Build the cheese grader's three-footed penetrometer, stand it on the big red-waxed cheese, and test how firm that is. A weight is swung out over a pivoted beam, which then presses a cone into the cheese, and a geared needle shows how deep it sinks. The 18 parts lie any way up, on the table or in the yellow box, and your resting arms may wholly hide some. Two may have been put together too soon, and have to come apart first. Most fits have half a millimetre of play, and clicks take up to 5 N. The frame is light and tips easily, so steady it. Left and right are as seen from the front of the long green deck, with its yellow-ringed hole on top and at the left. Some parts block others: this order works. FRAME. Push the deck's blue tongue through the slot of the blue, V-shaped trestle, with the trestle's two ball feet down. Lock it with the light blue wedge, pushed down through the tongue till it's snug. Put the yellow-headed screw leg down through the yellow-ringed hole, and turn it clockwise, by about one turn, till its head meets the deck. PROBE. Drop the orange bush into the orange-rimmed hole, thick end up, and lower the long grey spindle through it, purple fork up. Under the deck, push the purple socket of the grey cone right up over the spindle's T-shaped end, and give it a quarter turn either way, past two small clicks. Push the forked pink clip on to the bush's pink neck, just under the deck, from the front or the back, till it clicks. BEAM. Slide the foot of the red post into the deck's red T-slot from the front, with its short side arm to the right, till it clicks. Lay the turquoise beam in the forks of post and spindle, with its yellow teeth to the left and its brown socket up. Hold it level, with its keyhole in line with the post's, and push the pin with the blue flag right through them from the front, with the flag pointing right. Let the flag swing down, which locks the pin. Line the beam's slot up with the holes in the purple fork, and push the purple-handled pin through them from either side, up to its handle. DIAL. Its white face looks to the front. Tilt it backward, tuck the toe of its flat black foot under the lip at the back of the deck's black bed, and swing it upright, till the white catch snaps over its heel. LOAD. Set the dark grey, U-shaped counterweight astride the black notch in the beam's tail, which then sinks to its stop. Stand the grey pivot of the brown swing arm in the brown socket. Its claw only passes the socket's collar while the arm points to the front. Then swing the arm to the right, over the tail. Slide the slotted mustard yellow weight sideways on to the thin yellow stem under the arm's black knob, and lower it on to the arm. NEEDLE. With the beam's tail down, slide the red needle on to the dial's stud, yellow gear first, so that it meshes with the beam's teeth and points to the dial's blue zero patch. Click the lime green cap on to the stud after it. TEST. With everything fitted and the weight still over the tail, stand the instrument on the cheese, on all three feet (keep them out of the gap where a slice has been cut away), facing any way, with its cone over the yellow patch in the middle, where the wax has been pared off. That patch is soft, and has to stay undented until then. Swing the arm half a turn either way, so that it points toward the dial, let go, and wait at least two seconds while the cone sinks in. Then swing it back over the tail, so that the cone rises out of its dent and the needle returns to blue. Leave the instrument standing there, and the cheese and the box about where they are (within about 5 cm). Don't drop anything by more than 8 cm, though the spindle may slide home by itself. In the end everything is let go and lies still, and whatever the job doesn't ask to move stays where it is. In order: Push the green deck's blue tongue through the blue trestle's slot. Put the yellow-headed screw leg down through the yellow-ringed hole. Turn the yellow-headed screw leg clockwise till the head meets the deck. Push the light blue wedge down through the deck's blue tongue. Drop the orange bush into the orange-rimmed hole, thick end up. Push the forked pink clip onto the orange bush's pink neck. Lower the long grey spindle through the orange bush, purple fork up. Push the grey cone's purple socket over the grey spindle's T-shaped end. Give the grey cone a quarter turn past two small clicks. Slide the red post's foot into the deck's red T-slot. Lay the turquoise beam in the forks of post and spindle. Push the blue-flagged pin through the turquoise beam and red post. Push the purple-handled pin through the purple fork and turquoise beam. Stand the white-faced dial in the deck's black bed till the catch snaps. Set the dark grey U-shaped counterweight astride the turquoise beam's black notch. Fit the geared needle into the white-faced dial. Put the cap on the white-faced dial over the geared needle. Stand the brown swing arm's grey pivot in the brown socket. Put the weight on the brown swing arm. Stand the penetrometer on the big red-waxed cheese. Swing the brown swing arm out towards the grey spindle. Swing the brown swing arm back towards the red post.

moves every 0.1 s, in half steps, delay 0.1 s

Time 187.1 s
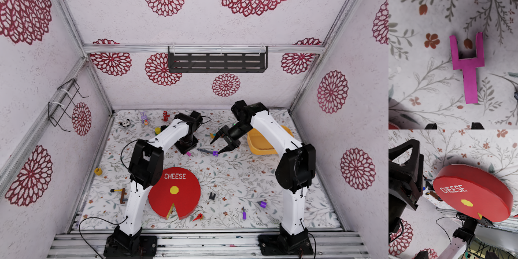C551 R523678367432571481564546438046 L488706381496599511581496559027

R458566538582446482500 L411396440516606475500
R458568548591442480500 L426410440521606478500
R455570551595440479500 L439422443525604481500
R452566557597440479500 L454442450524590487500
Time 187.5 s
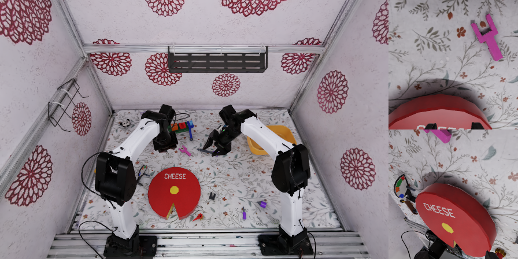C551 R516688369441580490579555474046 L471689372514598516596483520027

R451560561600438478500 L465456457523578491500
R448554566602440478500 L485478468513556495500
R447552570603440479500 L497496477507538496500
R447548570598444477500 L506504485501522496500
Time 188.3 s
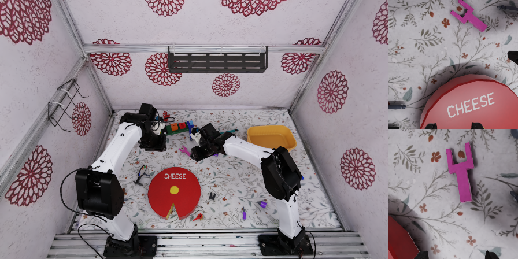C551 R502707376453584526578526557046 L465681367526595519595477481027

R464532551559474483500 L499502496
R474516543544484488500
R482506535532490493500
R487500528521496497500
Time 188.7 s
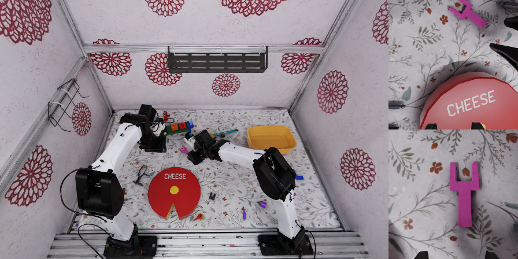C551 R499712380455581538571507570046 L465682366527595518595476479027

R491502522517498498500
R492504517513500497500
R492506515511500498500
R494508509507500497500
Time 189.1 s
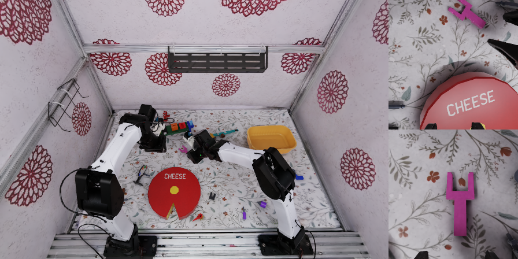C551 R498711382455579542570502571046 L465681366527594518595476479027

R495508505
R498504501
hold
hold
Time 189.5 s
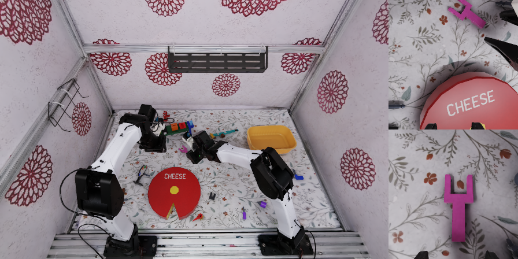C551 R497713383456578544570500571046 L465681366527594518595476479027

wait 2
R494510507
R491522514
R491522514
R486520517
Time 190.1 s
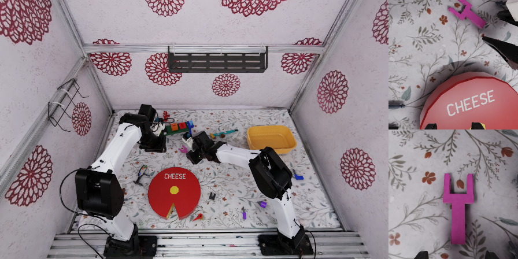C551 R497716383456579543570500571046 L465681366527594518595476479027

R483506521
R480494522505502505500
R481496520505502505500
R483498519
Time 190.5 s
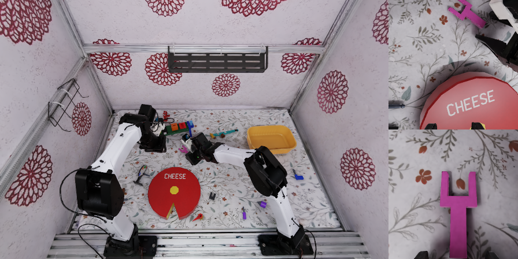C551 R496720385457579543570500571046 L465681366527594518595476479027

R483500519
R486498515
R487498513
R484498515
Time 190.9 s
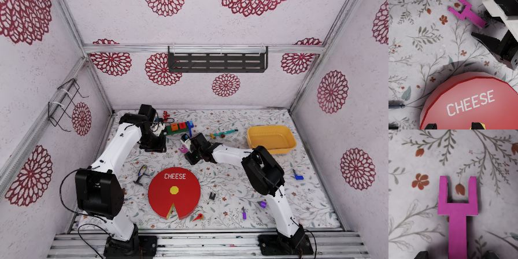C551 R495721386457579543570500571046 L465681366527594518595476479027

R486498515
R489498510
R494498507
R495498505
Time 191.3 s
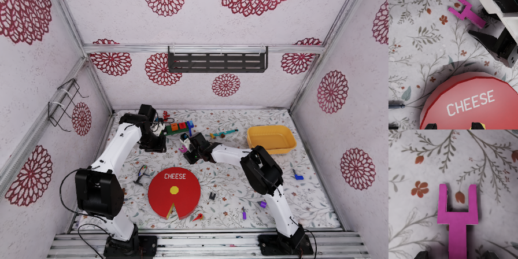C551 R494721387456578544570499571046 L465681366527594518595476479027

R495498505
R495498505
R497498503
hold
hold
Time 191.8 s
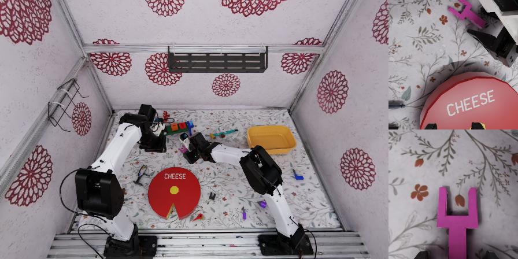C551 R493721388456578545570499571046 L465681366527594518595476479027

hold
R500498500498500500460
R500498500498500500460
R500500498498500500480
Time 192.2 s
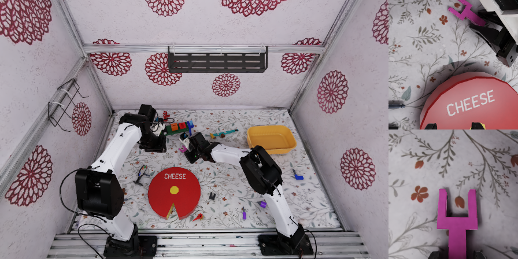C551 R493721388456578545571500571020 L465681366527594518595476479027

R503502497499500498494
R503504497499500498494
R503502497498500500494
hold
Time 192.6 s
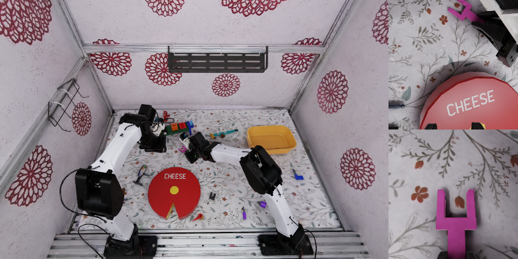C551 R493721388456578544571500571013 L465681366527594518595476479027

hold
R500478498 L498462508503506497540
R502452499 L494422517503514495540
R500454498 L487404555510540482536
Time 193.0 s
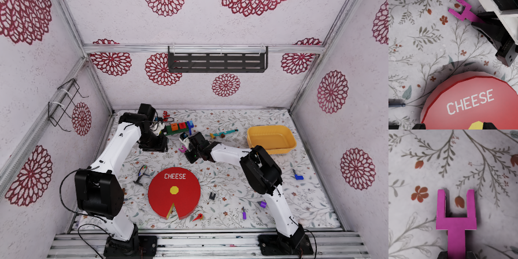C551 R493721388456579544571500571013 L465677367528594520595476479056

R500458500 L484420578513564472515
R498460501 L482484588516584467508
R497460503505500505490 L486528587523596464500
R497458503505500505490 L497560585538598460500
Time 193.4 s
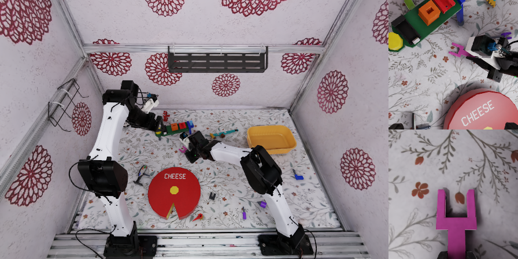C551 R494720388458580542571500571013 L458662384542587525585472455081

R497458503505500505490 L503566595554596455500
R497460505505500505490 L504588597566586454500
R494464507507500506490 L504600606578576455500
R494476507505500503490 L506618590573560461500
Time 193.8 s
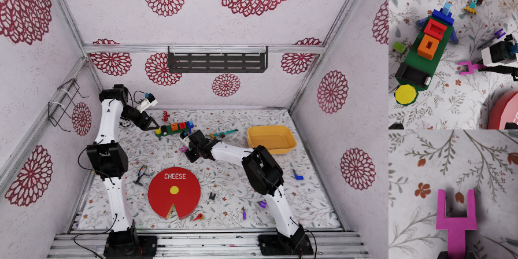C551 R494718387457580543571500571013 L453674399566572520554473420081

R497490505 L508626580567548466500
L511618558551534473500
L512606544540524478500
R500504500 L513570525526516484500
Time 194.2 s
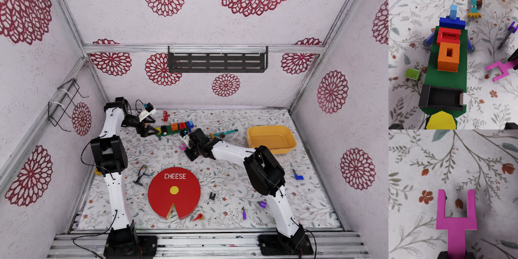C551 R493715388456578544571500571013 L452693409579557523534490406081

L513540515517510488500
L513522507511508488500
L512522501503506488500
L513522497500506490500
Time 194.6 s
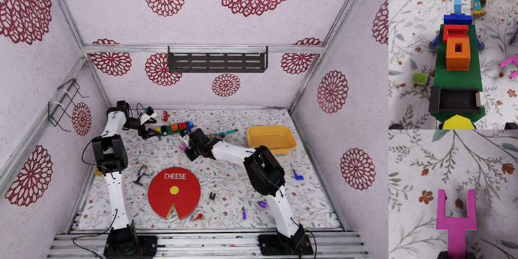C551 R493715388456578544571500571013 L452697412580554525530499405081

L512522494498506489500
L510524494496504491500
L507524496494502492500
L505516497495502497500
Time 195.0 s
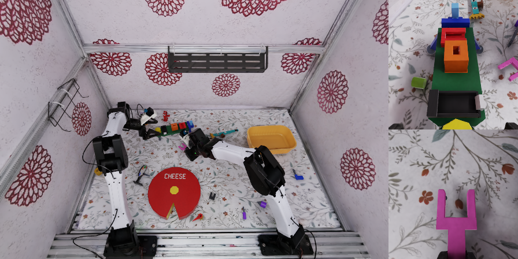C551 R493715388456578544571500571013 L454698412583551524528499404081

R500504500 L502504499
R500504500 L502494500
R500504500 L500488502
R500504498 L500488502
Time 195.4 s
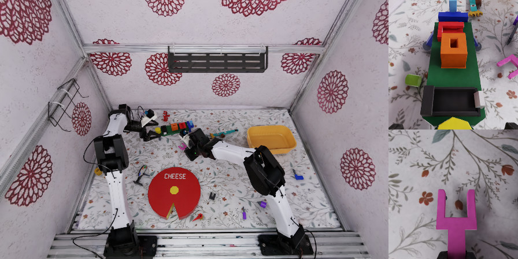C551 R493715388456578544571500571013 L454701412584550523528497404081

R500504500 L500490502
R500504500 L500494500
R500504498
R500504500
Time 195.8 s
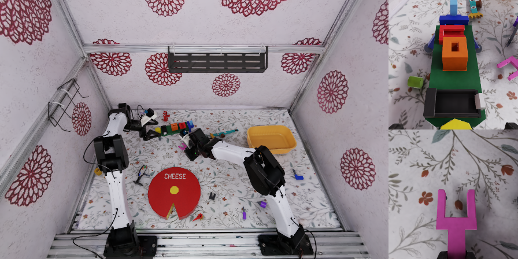C551 R493715388456578544571500571013 L454699412584550523528498404081

R500504500
R500504500
R500504498
R500504498
R500504498
R500504498
hold
R500504498
L514508503502498500500
R502504500 L525516506504496501500
L522516503
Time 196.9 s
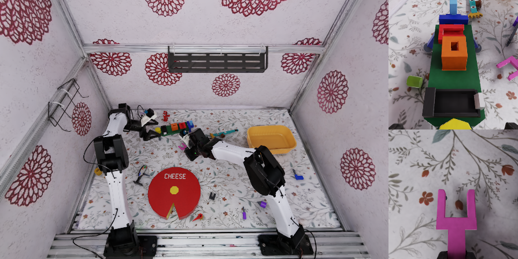C551 R493715388456578544571500571013 L454701412584550523528497404081

L527500508506498501500
L527482517510498502500
L521478515509498504500
L521484509507498504500
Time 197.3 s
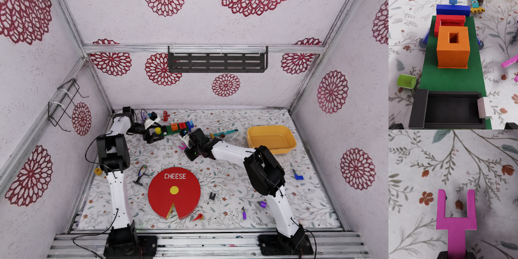C551 R493715388456578544571500571013 L458706412584549523529496404081

L517486508505498503500
L517490506
L515486506
L516490504
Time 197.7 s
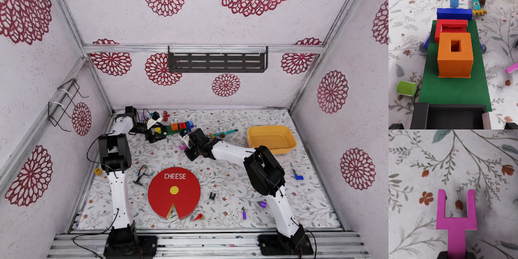C551 R493715388456578544571500571013 L460706414584549523529497404081

L516490504
L513490505
L509486504
L506486501
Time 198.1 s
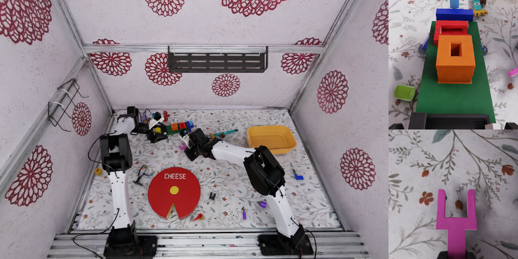C551 R493715388456578544571500571013 L462707414584549524529497404081

L504486501
L504486499
L504486499
L504486499
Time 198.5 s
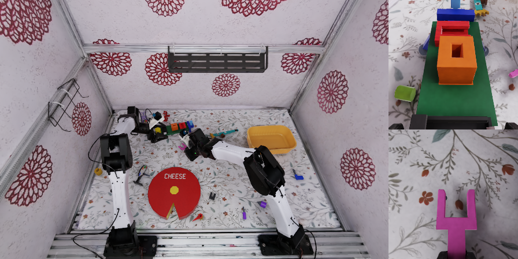C551 R493715388456578544571500571013 L462707414584550524529497404081

L501486502
L500490502
hold
hold
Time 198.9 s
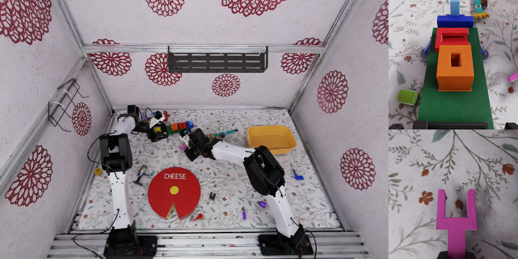C551 R493715388456578544571500571013 L462705414583550525529499404081

hold
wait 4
L500504498498500500466
L500504498498500500466
L500504500498500500482
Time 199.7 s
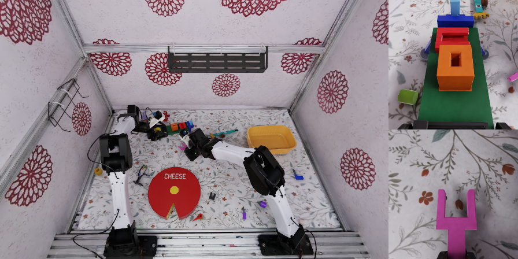C551 R493715388456578544571500571013 L462705414583550525529499404063

L500502500498500500489
L500502500498500500489
L500502500500500500489
R498500500 L500478498
R498502500 L500454498
L500432498
L500410500
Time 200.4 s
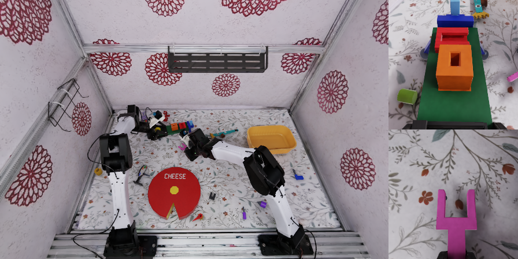C551 R493715388456578544571500571013 L462704414582551524530498405060

L502396500
L506382501508502494490
L526404484510504492490
L547430464511504490490
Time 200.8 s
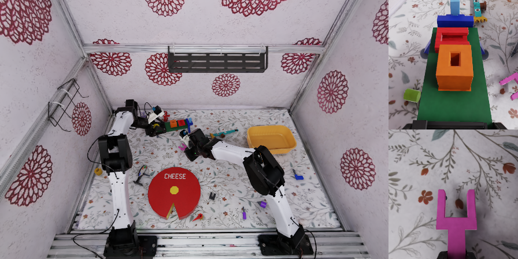C551 R493715388456579544571500571013 L461697414580555524531496405060

L578456436509506490490
L601460429514508491490
L614456432523506491490
L615452438529504490490
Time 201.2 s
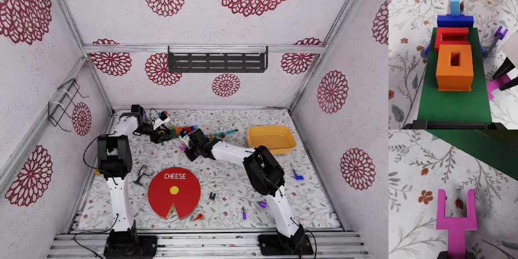C551 R493715388456579544571500571013 L472698400581556518529488405060

L576446474531502491490
L540440513531500489490
R495492505 L528438519524506485490
R498496501 L525440514522506485490
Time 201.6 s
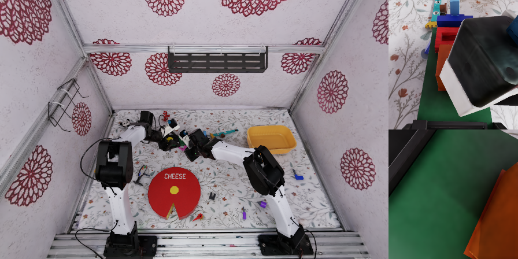C551 R493716388457579544571500570013 L481699393579558521531493405060

L520442511520506484490
L520442511520506486490
L519444508518508486490
R503502497 L517448506515508487490
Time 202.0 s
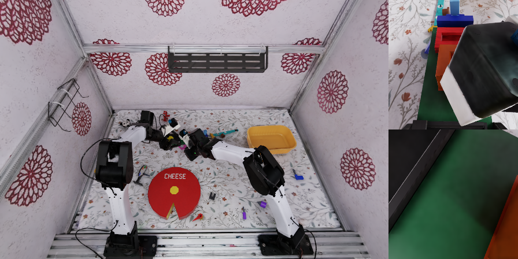C551 R492715389456577545571499570013 L481698394579557523532495405060

R506506493 L518454504513508487490
R506508491495500497490 L516456502513508489490
R507510489495500495490 L516460502511508488490
R509514488493498494490 L515464499509508488490
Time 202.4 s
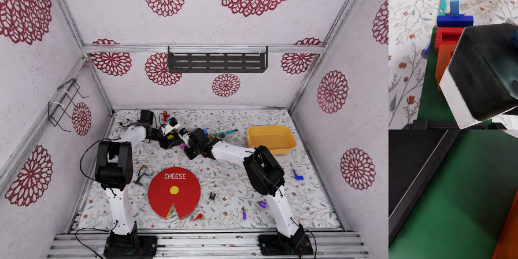C551 R492713390455576547571499570013 L481697395579556525531498405060

R511518486491500494490 L513470499507508489490
R509518486493500494490 L511472498506506491490
R509520486493498494490 L511474498504506491490
R509520486493498494490 L509476498504506493490
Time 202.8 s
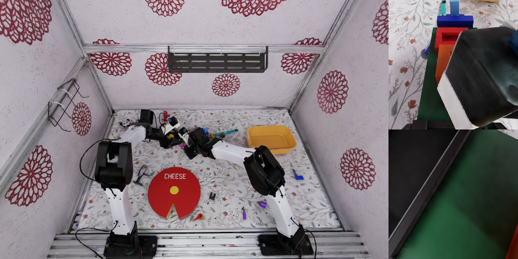C551 R492712390454575548571499570013 L482695395580554525531499405060

R509524486491500494490 L509478498504506493490
R510528484491500494490 L509482498502504492490
R512530484491500494490 L507486496501504494490
R512532484490500491490 L507488496499504494490
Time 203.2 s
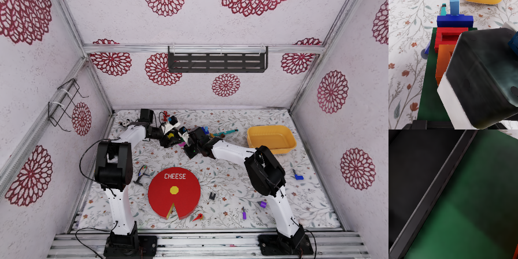C551 R491711391454574548571499570013 L482694395581553525530500405060

R512532482490500491490 L507488496499504494490
R512532482490498491490 L507490496499504494490
R513536480490498491490 L508492494499504494490
R513536480488498491490 L508494494499504494490
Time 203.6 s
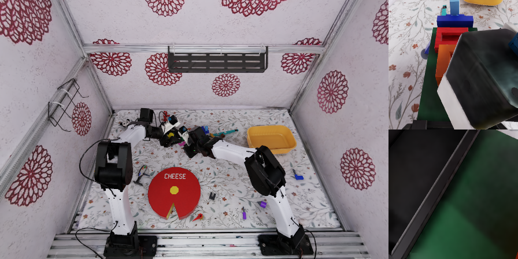C551 R491710391454574549572498570013 L482693396581553526530500405060

R513538480488498491490 L508494494499504494490
R507518487493500496490 L508508494499504494490
R501500494498500500490 L507522496499504494490
R505496481 L507522496499504494490
R511492472 L501528494
R517488455 L486546497491496504490
R521488437 L484550498490492508490
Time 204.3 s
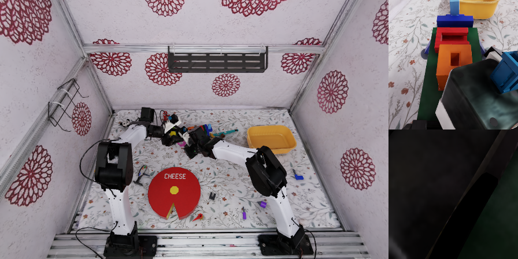C551 R492709389454574549572499569013 L486689395586546523525503403060

R521490429 L474554504489490510490
R515492427 L467560509491486514490
R507494434499494498490 L461560516490484516490
R498484448501494502490 L471558512490486516490
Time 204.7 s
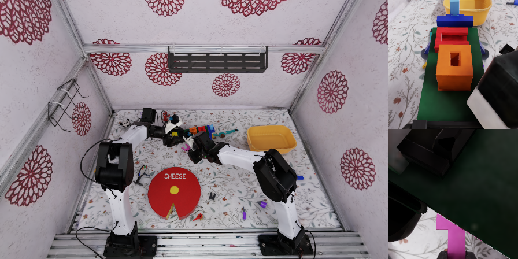C551 R498710381457576548573499568013 L487688394588543521522503403060

R496468466505496505490 L487554505488490516490
R496448489510500511490 L490554500486492515490
R494436499513502513490 L490550498487492513490
R494436501513502513490 L493544496488494509490
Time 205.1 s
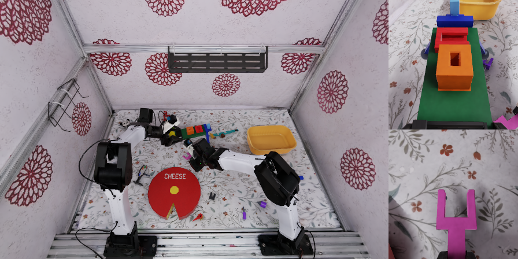C551 R500714373459580543571498570013 L484690396585546525526504404060

R493442496513500513490 L497536495488496506490
R493446496511500513490 L501526496491498504490
R492448500511502513490 L503514497
R486448507513502513490 L503504497
